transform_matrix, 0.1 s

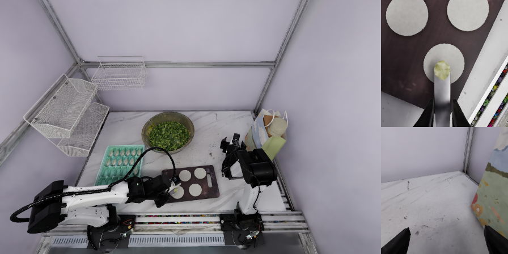R 412 -328 83, 92 -33 -19, -33 -94 2, 93. L 111 49 57, 20 -36 -91, -87 -50 1, 19. Camera -131 -60 876, 64 -1 -77, -1 -100 0
right matrix: 0.189 -0.331 0.924 0.412 -0.041 -0.943 -0.329 -0.328 0.981 0.024 -0.192 0.083; gripper: 0.093
left matrix: 0.458 -0.865 0.205 0.111 -0.785 -0.501 -0.364 0.049 0.418 0.006 -0.909 0.057; gripper: 0.019

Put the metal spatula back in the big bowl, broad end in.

right matrix: 0.188 -0.332 0.924 0.412 -0.041 -0.943 -0.330 -0.328 0.981 0.024 -0.191 0.083
left matrix: 0.455 -0.864 0.215 0.113 -0.783 -0.504 -0.364 0.048 0.423 -0.003 -0.906 0.057; gripper: 0.015
